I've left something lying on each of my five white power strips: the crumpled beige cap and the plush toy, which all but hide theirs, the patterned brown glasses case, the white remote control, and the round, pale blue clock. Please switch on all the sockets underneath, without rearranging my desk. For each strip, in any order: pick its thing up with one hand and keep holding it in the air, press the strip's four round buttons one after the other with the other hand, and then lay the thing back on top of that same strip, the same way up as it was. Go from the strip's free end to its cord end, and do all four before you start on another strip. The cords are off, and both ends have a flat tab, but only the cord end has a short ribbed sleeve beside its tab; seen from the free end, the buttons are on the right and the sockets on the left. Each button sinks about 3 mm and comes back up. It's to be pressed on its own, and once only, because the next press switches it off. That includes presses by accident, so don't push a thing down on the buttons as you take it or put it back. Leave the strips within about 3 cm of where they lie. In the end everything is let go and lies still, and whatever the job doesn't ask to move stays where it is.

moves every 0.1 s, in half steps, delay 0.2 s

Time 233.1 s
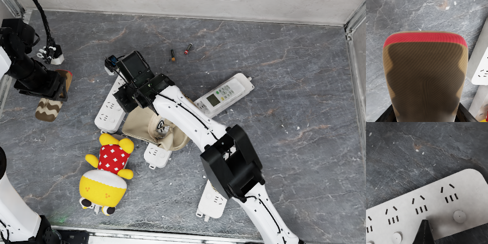C570 R454702344449580530567516572000 L409688337510600498597490477062

R505512496
R506512494
R506512494
R507512492
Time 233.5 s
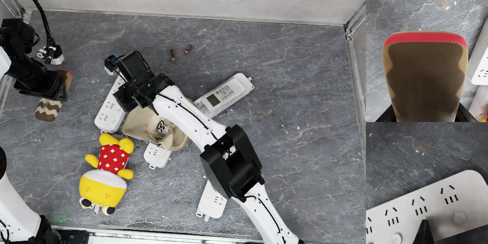C570 R454702344448580530567516572000 L409688337510600498597490477062

R506512494
R506512494
R504510493
R504510493
R502468497501500503500
R498426499506500506500
R499408502509500508500
R499390509512502512500
R500392528517504515500
R504392544520506517500
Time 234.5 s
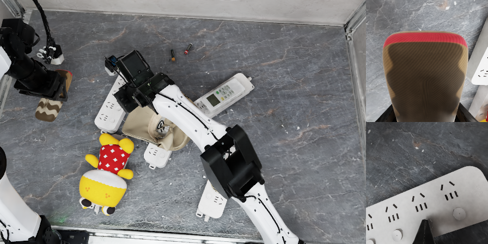C570 R454702343450582528568516572000 L409688337510600498597490477062

R508394561522508518500
R511396574524510522500
R502404574526508523500
R493422561523506521500
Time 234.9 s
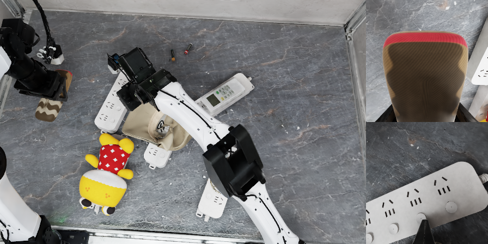C570 R457700345452583528569516570000 L409688337510600498597490477062

R482428545522502518500
R474424536522500518500
R474414531524500519500
R473406533524500519500
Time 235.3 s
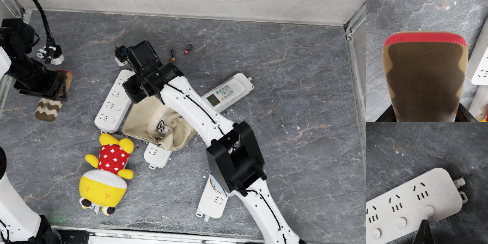C570 R461701350453583530572516568000 L409688337510600498597490477062

R473404533524500522500
R473404533524500522500
R475414529522500518500
R478420524520500517500
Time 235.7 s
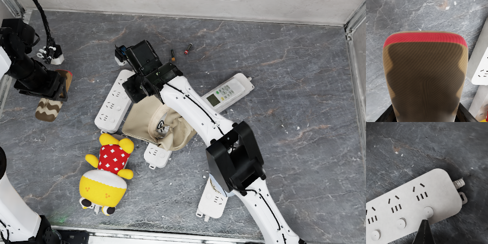C570 R460701351452582531572516568000 L409688337510600498597490477062

R483426520517500515500
R488444512512500512500
R495460504508500507500
R497474501
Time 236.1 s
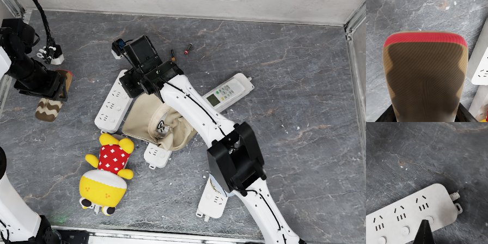C570 R458695354448577537571515569000 L409688337510600498597490477062

R499492497
R500508496
R501516494
R501518494
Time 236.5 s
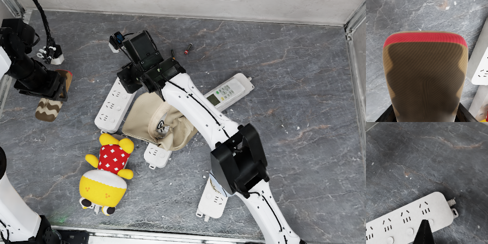C570 R457688355446574540571514569000 L409688337510600498597490477062

R503518495
R503516495
R502512497
R501508498
R501506498
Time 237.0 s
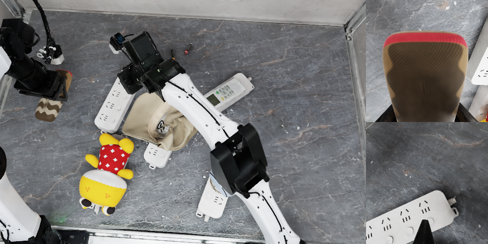C570 R457690354446575539571514569000 L409688337510600498597490477062

R501506498
R499506497
R501506498
R501506498
R501506498
R501506498
R500506500
R500504500
R500504500
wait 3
